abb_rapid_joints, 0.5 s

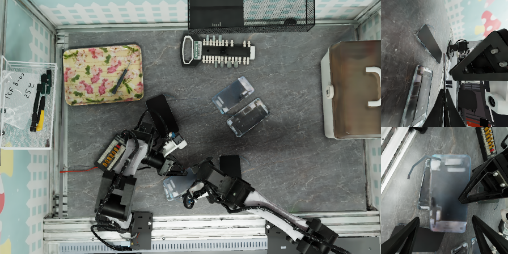R joints 60 92 65 -36 -10 -62, 168 40 106, 8 46 -88, 82 47 32, 91. L joints -13 107 55 -68 70 45, 189 100 95, -37 -88 -30, -32 -19 93, 2. Camera 218 79 1457, 9 0 -100, 3 -100 0
T_ROB_R: MoveAbsJ [60.3,92.2,64.5,-35.6,-9.9,-61.8], vmax, fine, tool0;
T_ROB_R: g_MoveTo 91.2;
T_ROB_L: MoveAbsJ [-13.5,107.0,54.7,-67.6,69.7,44.8], vmax, fine, tool0;
T_ROB_L: g_MoveTo 2.3;

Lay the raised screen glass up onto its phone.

T_ROB_R: MoveAbsJ [61.2,89.1,65.8,-35.4,-10.0,-57.6], vmax, fine, tool0;
T_ROB_R: g_MoveTo 70.8;
T_ROB_L: MoveAbsJ [-16.5,93.3,52.5,-50.8,55.4,34.1], vmax, fine, tool0;
T_ROB_L: g_MoveTo 0.0;
